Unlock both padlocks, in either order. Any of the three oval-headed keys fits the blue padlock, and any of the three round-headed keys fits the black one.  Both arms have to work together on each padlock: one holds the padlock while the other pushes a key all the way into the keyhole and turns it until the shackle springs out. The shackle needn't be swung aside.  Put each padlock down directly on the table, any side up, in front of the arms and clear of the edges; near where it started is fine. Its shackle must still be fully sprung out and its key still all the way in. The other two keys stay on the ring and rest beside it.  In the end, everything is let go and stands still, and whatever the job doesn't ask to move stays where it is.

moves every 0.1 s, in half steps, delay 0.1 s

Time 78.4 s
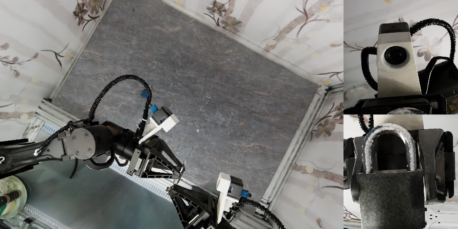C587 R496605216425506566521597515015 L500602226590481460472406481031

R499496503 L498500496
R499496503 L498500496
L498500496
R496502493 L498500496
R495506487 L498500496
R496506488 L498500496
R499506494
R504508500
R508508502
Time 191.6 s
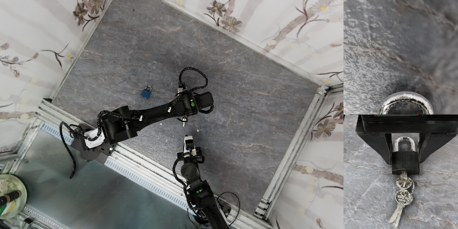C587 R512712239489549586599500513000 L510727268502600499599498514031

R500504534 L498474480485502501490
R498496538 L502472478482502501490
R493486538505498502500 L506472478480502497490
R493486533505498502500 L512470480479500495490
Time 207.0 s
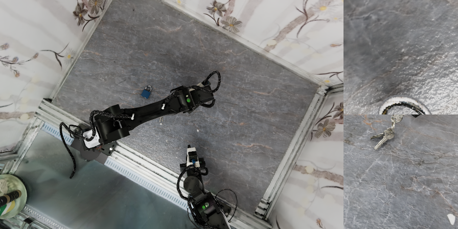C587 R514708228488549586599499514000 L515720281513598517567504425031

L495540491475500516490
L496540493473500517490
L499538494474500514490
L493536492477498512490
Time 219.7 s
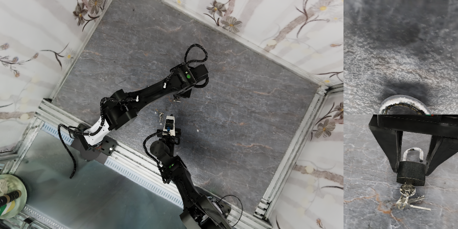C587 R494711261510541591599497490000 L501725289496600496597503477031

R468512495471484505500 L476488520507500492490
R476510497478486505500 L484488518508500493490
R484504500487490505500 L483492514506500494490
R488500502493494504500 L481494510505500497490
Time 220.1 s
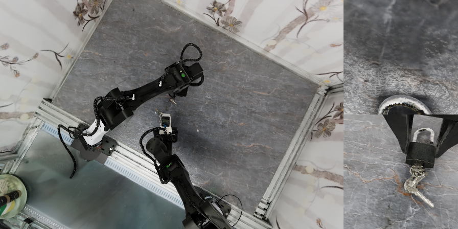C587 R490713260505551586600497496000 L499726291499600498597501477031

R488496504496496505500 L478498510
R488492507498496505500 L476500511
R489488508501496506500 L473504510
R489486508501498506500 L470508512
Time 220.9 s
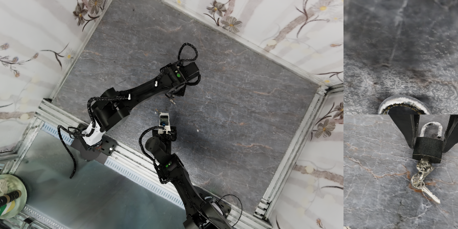C587 R489713260502552585600499498000 L498726291503600499597497476031

L473510508504498507490
L473510508502498508490
L473510510502498508490
L475510509502498508490
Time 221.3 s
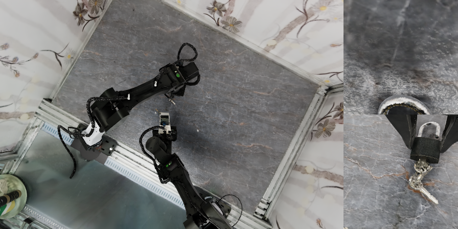C587 R489713260502552585600499498000 L497726292503600499597497477031

L479510507502500508490
L480510504502500508490
L482508505502500508490
L482508505503500505490
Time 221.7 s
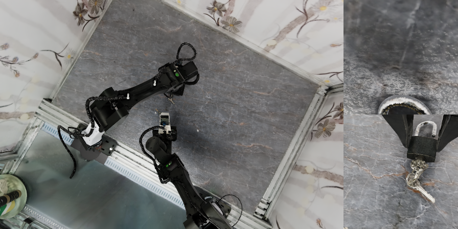C587 R489713260502552585600499498000 L496726292503600499597497477031

L484508504503500505490
L486508503501500506490
L488508502502500508490
L488508504502500508490
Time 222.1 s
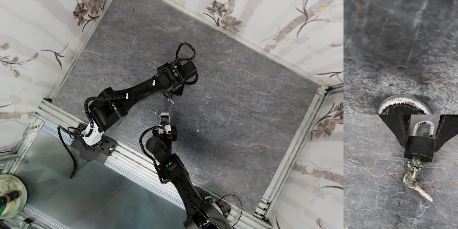C587 R489713260502552585600499498000 L496726292503600499597497477031

L490508503501500506490
L490508503501500506490
L492508502
L492508502
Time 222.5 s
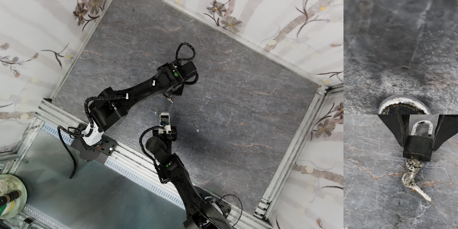C587 R489713260502552585600499498000 L495726292502600500597498477031

L492508502
L494508501
L494508501
L494508501
L494508501
L496508500
L496508500
L496508500
L496508500
L496508500
L496508500
L496506500
L497508499
L498506505
L499506512
L500508516
L504508520
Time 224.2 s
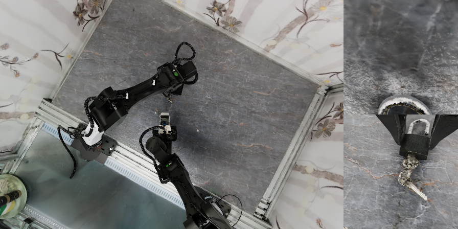C587 R489713260502552585600499498000 L494726293500600500597500477031

L508510523
L511514524
L512516523
L515518524
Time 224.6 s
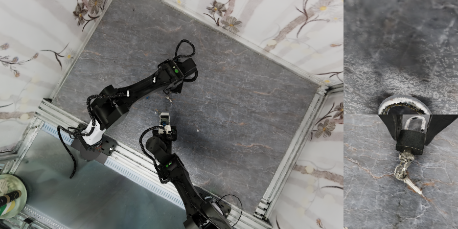C587 R489713260502552585600499498000 L493726295498600498597502476031

L518518524
L518520524503498494490
L517520523503498494490
L518518520503498494490
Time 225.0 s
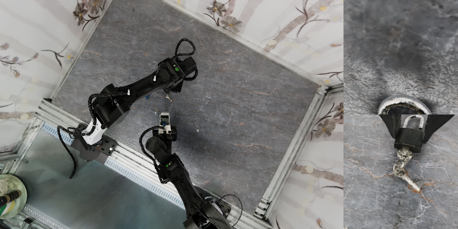C587 R489713260502552585600499498000 L493726296497600498597502477031

L518518517503500494490
L520518516503500494490
L520518516503500494490
L520518516503498494490
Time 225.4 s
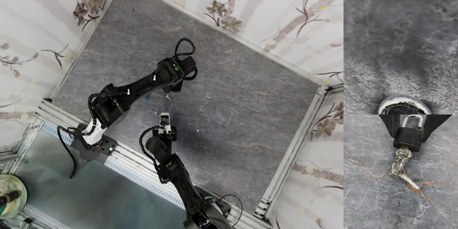C587 R489713260502552585600499498000 L493726296497600498597502476031

L520518516503498494490
L520518516503498494490
L520518516503498494490
L520518516503498494490
L520518516503498494490
L520518516503498494490
L520518516503498494490
L509504509503498494490
L499488503503498494490
L496488509503498494490
L495488516503498494490
L494490526503500494490
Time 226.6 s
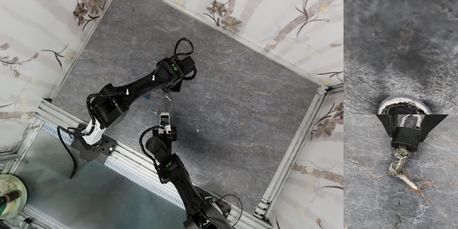C587 R489713260502552585600499498000 L492726297497600498597502477031

L492490532503500494490
L491490539503500494490
L493492542503500494490
L495492541503500494490
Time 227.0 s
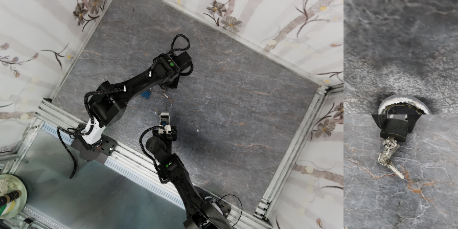C587 R489713260502552585600499498000 L487726301496600499597503478031

L502494538502502492490
L507496535501502490490
L513498532501502490490
L516500525501502490490
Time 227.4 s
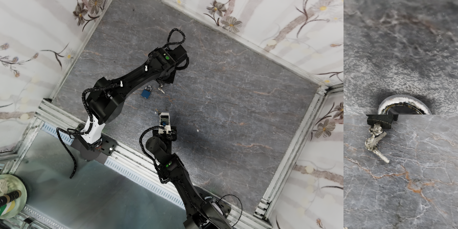C587 R489713260502552585600499498000 L484726306495600499597504478031

L519502522501502488490
L520504521501502488490
L519504522501500488490
L520506524501500488490
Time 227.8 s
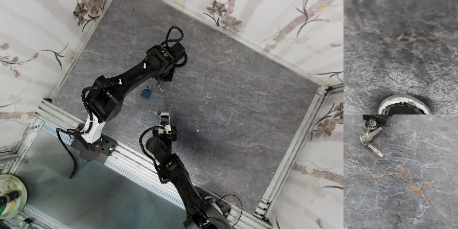C587 R489713260502552585600499498000 L482726308495600499597505477031

L520510524501500488490
L523510522501500488490
L526508518501500488490
L526508515501500488490
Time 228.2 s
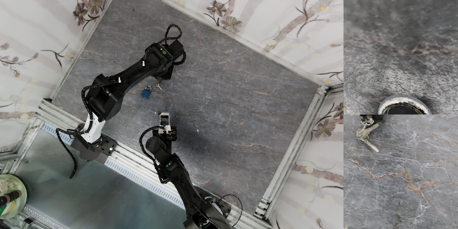C587 R489713260502552585600499498000 L481726310495600499597505477031

L527508513501500488490
L527508513502498487490
L527506513502498487490
L525506512501498488490
L525506512501498488490
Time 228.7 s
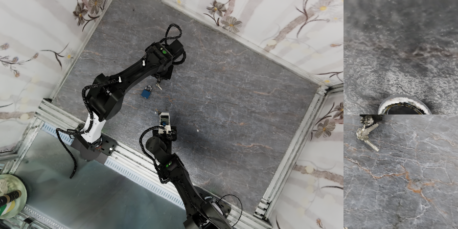C587 R489713260502552585600499498000 L481726310495600498597505476031

L525506512503498489490
L525504509503500489490
L525504509504500491490
L525504509504500491490
L524504510504500491490
L524504510504500491490
L524504510504500491490
L524504510504500491490
L524504510504500491490
L524504510504500491490
R493500517500492500500 L526504513504500491490
R490500533500486500500 L526506518504500491490
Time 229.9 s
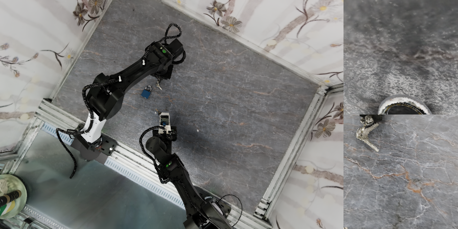C587 R489713261503552585600499498000 L481727310495600498597504477031

R480500552500482500500 L525508521504500491490
R467500566501478502500 L525510521504500491490
R458502552501478502500 L521510518502500492490
R460504547501478502500 L520512516502500492490
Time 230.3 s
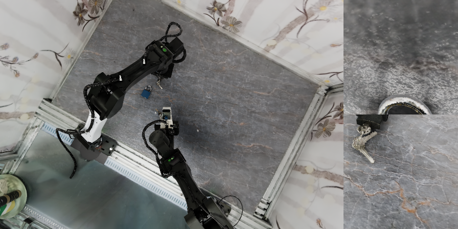C587 R490712268500553585600498501000 L482726312496600498597504477031

R461504542501480502500 L519514515502500492490
R463502545502480504500 L519514515502500492490
R466502539502484504500 L519514515505500493490
R468504533501482502500 L520514516505500493490
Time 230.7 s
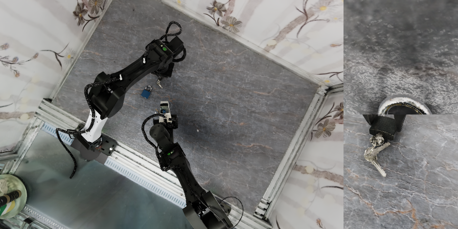C587 R488713273496553585600498506000 L482727312496600497597503477031

R467504532501482502500 L520514516505500493490
R469504531501482502500 L520514516505500493490
R471504530502482504500 L520514516505500493490
R471504530502482504500 L518516517505500493490
